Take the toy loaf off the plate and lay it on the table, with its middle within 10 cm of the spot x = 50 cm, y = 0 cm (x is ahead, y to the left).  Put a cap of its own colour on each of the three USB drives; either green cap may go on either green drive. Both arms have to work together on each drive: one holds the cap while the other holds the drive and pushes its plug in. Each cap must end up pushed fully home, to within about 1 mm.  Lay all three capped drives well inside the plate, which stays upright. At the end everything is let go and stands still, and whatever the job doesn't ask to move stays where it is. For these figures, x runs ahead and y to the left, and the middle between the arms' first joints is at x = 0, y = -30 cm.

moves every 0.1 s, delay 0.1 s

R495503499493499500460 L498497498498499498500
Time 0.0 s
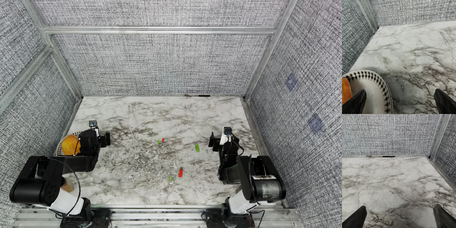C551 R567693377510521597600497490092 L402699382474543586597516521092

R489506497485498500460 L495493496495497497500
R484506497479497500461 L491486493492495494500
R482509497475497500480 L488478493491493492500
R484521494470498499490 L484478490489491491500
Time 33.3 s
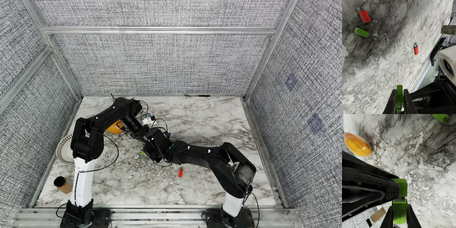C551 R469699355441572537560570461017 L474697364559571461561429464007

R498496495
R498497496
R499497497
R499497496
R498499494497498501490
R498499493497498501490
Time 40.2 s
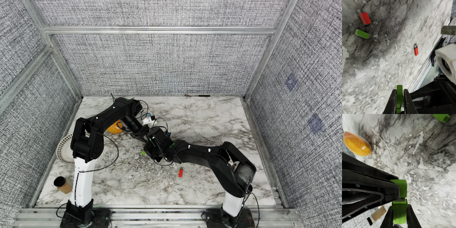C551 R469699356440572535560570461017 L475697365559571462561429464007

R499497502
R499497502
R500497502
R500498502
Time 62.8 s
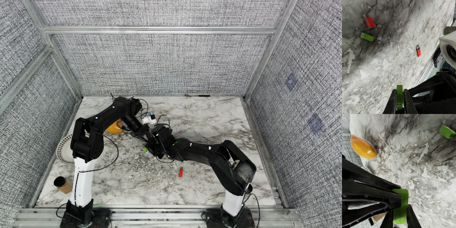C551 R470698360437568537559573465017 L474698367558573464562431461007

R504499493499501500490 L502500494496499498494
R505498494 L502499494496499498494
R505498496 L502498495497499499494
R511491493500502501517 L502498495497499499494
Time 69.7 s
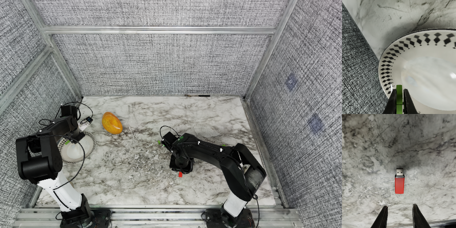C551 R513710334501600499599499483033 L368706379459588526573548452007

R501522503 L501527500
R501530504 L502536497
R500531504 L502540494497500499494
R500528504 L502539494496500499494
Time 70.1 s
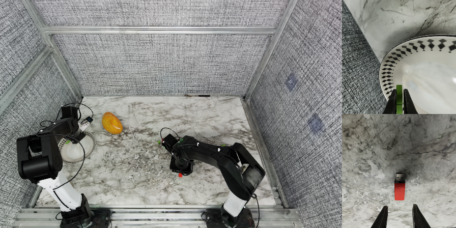C551 R513715334501600500599499483033 L368709380459586529573550454007

R498521503 L502530495497500499494
R498517503 L502522496497500499494
R499513502 L502519494497500499494
R500510500 L502519493496500499494
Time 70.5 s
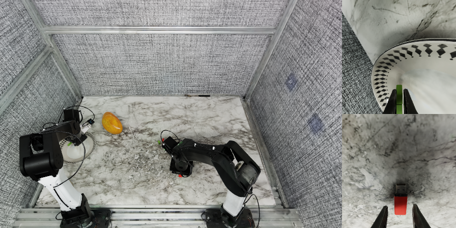C551 R513720335500600501599500483033 L368712381459586529573551454007

R501508499 L503520492495500499494
R502508498 L503520491495500498494
R503508498497500498500 L503518491495500499514
R503508498497500498500 L501511494497500499513
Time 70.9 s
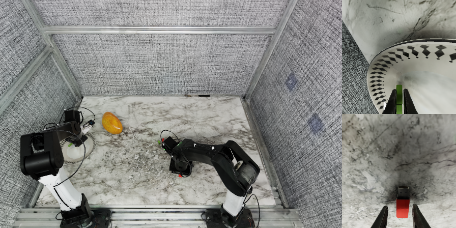C551 R512720335499600501599501483033 L368715380459587528573549453008

R502506498 L503493497499500500510
R501503499 L504479497
L514468496500500499500
L523457496
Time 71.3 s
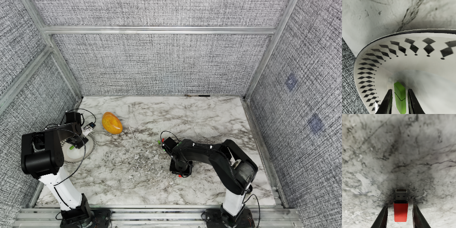C551 R513722335501600500598499483033 L369717377460588524574547451019

L526451499502499499500
L532460501502497498500
L536473499500495496500
L542483496498494494500
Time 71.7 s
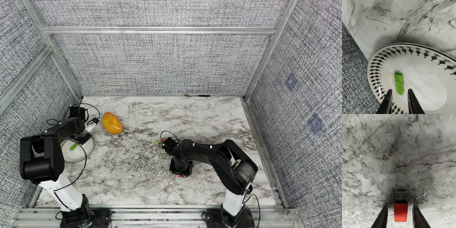C551 R513722335501600500598499483033 L378707378461588526574547451019

L530486495498494495500
L529487496498493495506
L532490497498493495506
L540492498498493494500
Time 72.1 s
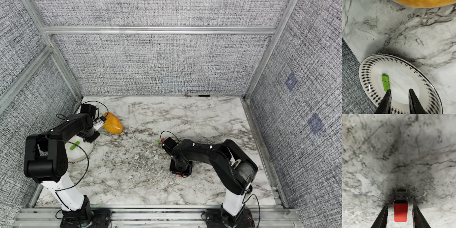C551 R513722335501600500598499483033 L389705378464591523577542453021

L532495498498495496500
L532498496497494495500
L533499496497493494500
L541498499497493493500
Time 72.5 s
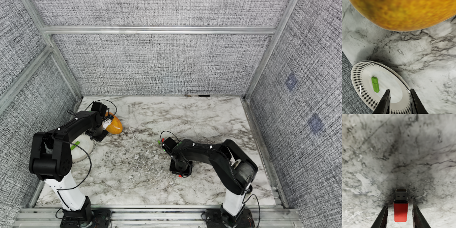C551 R513722335501600500598499483033 L400704379467592522580539455024

L533498499497495494500
L533498498497495494500
L534498496496494494500
L541499497496493494500
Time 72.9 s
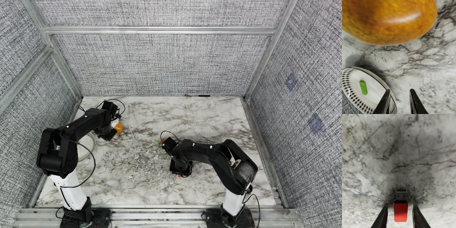C551 R513722335501600500598499483033 L411705379471594519584535458024

L534498497497495495500
L534499495497495494500
L534498495496494494500
L541498497496493493500
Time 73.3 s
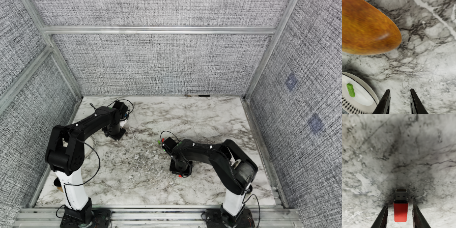C551 R513722335501600500598499483033 L424706380475595516587530461024

L533498497496495495500
L533499494496495495500
L534499494495494495500
L540499496495494494500
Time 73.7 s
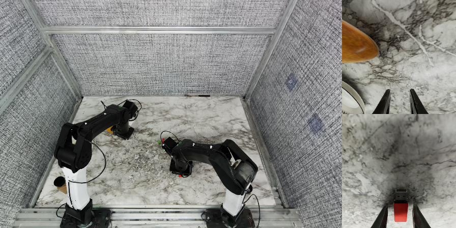C551 R513722335501600500598499483033 L435707380479597515590525464024

L532498496496495495500
L532499493495495495500
L533498493495495495500
L540499496495494494500
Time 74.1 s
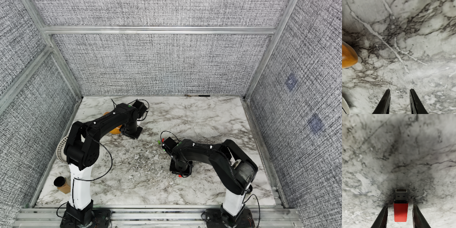C551 R513722335501600500598499483033 L447708381484598512593520468024

L531499494495496495500
L532499492494496496500
L533499492494495496500
L540499495494494495500
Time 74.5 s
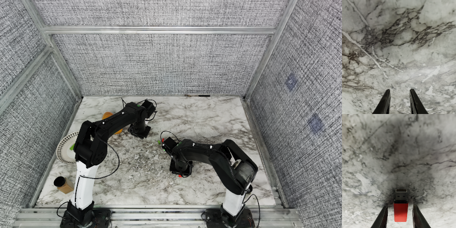C551 R513722335501600500598499483033 L459709382488599510595514471024

L529499493495495496500
L530500490494496496500
L529499490493495496500
L533499495494495496500
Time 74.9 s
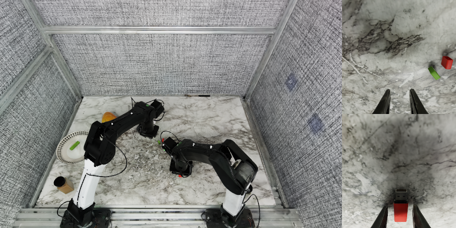C551 R513722335501600500598499483033 L470710382493599508596509474024

L528499494494495497500
L523500489494497498500
L517499488494497499500
L513499490494497499500
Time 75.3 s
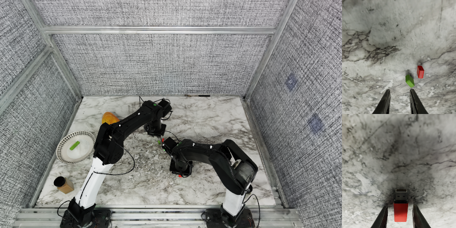C551 R513722335501600500598499483033 L480711383498600507597504478024

L511498492495498499500
L508499492495498500500
L507499491495499500500
L507499492496499500500
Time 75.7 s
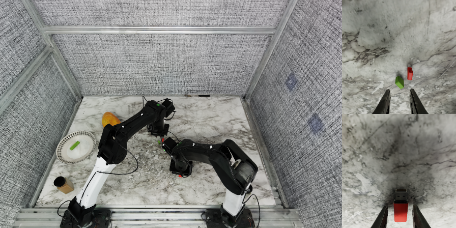C551 R513722335501600500598499483033 L485711383500600506598502480024

L507499491496499500500
L507498492496499500500
L504498492496500501500
L501498492496500501500
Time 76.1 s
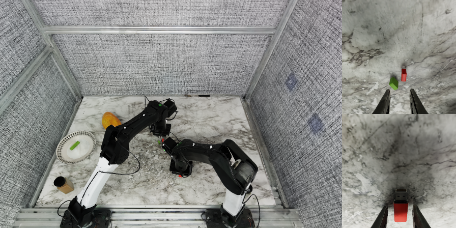C551 R513722335501600500598499483033 L487711383501600506598501481024

L498499491496500501500
L497499492496500501500
L498499492496501501500
L497499493496501501500
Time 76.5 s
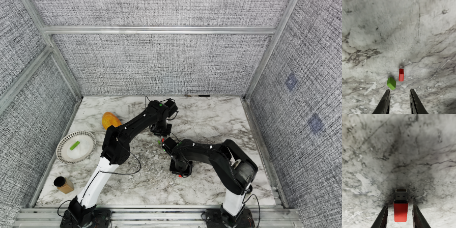C551 R513722335501600500598499483033 L488711383501600505598500482024

L498498494497501501500
L499499496
L499499498
hold
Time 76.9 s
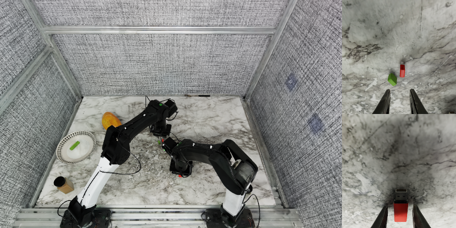C551 R513722335501600500598499483033 L487711381500600503598501482024

hold
hold
hold
R500501499499500500467 L503506502
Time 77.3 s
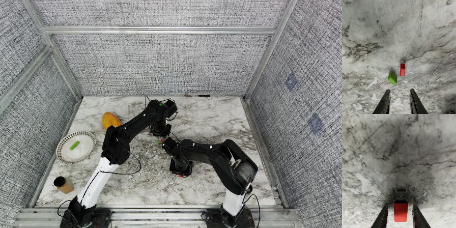C551 R513722335501600500598499483033 L487710381500600502598501481024

R500501499499500500467 L504511503500502500500
R501501499499500499485 L505517503500503500500
R501501498499500499485 L506519504501504500500
R501493499499500499485 L506518504502503499500
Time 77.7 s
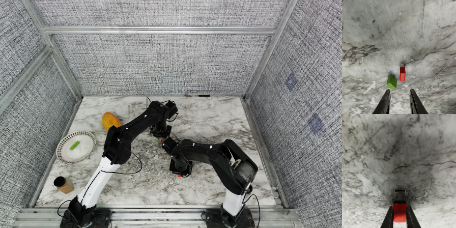C551 R513722335500600500598500483016 L487714381499600501598501480024

R501485499 L504519503
R501477499 L502517501
R499471501 L502511502
R499469501 L503507503
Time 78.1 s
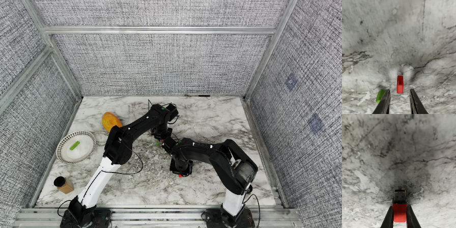C551 R513720335502600497598497482017 L488719381499600501597501478024

R499469501 L502506502
R499473501 L501505501
R499477501 L500505500
R499479501 L500504500
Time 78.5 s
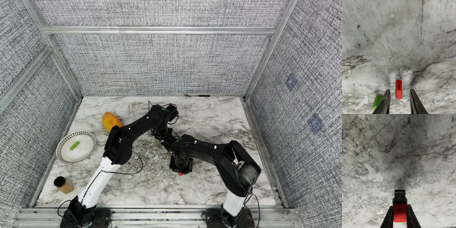C551 R513714335503600497598497482017 L489720382500600502597501478024

R499478501 L500504500
R498477502503500502490 L500503500
R498477503503499503490 L500503500
R498479503503499503490 L500502499
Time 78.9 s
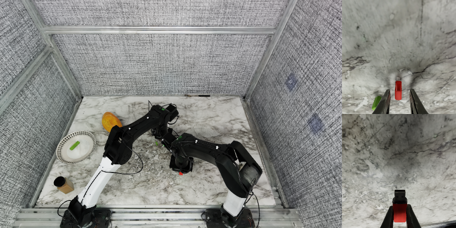C551 R513712334503600496598496482017 L489720382500600502597500478024

R498483503503499502490 L500502499
R497485503503499502490 L500500500
R497486503503499502490 L501497501
R497486503503499502490 L501496501
